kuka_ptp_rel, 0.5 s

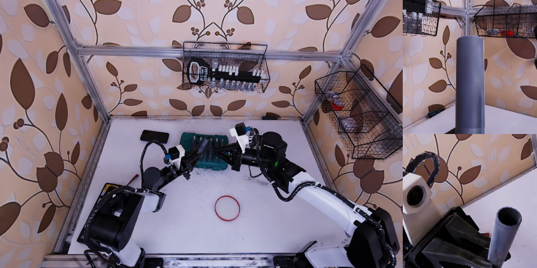R joints 32 82 60 11 -40 16, 307 15 307, 29 95 -14, 87 -32 -38, 3. L joints -19 94 28 84 36 -12, 334 79 254, 51 -82 25, -85 -53 1, 13. Camera -107 92 909, 63 -3 -77, -2 -100 3

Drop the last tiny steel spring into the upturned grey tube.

R: PTP_REL {A1 -0.39, A2 3.76, A3 2.00, A4 3.99, A5 -0.63, A6 1.45}
R: GRIP(0.0)
L: GRIP(0.4)
